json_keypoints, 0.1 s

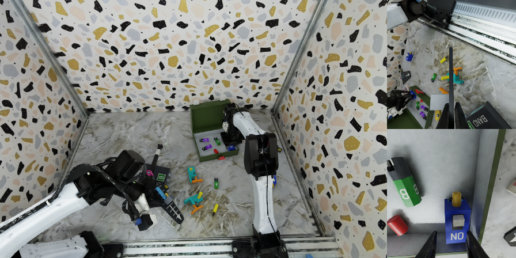R 459 -259 53, 4 -4 -100, 19 -98 5, 37. L 116 51 228, -7 -66 -75, -40 71 -58, 5. Camera -119 -55 884, 64 -2 -77, -3 -100 0
{"right": {"points": [454.4, -254.3, 173.1, 453.3, -231.7, 51.9, 464.1, -287.2, 54.7]}, "left": {"points": [124.8, 129.4, 318.2, 111.0, 59.4, 220.9, 120.9, 41.8, 235.3]}}

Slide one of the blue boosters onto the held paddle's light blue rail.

{"right": {"points": [457.2, -256.0, 162.2, 453.4, -233.4, 41.8, 463.0, -282.3, 42.7]}, "left": {"points": [124.7, 129.4, 318.0, 111.9, 57.7, 222.1, 119.9, 43.6, 233.8]}}
